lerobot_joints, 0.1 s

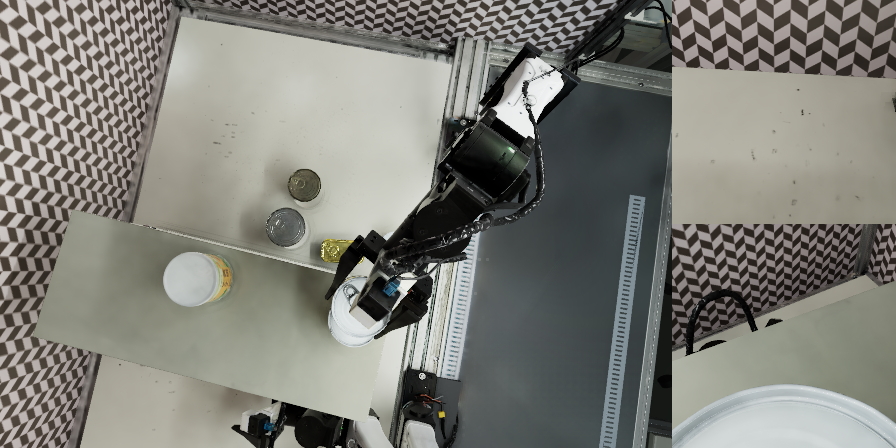R joints 62 88 121 -55 1 0, 199 55 472, 45 80 -39, 87 -49 0, 74. L joints -2 91 14 68 -6 -1, 379 316 120, 98 9 -16, 9 -100 0, 95. Camera 232 4 1038, 3 -9 -100, -98 -18 -1
{"right_j1.pos": 62.1, "right_j2.pos": 88.2, "right_j3.pos": 120.8, "right_j4.pos": -55.1, "right_j5.pos": 1.3, "right_j6.pos": 0.0, "right_grip.pos": 78, "left_j1.pos": -1.6, "left_j2.pos": 91.1, "left_j3.pos": 14.5, "left_j4.pos": 68.3, "left_j5.pos": -6.1, "left_j6.pos": -0.8, "left_grip.pos": 100}

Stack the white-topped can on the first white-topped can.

{"right_j1.pos": 62.7, "right_j2.pos": 91.1, "right_j3.pos": 122.4, "right_j4.pos": -53.5, "right_j5.pos": 0.5, "right_j6.pos": 0.0, "right_grip.pos": 35, "left_j1.pos": -1.6, "left_j2.pos": 91.1, "left_j3.pos": 14.5, "left_j4.pos": 68.3, "left_j5.pos": -6.1, "left_j6.pos": -0.8, "left_grip.pos": 100}
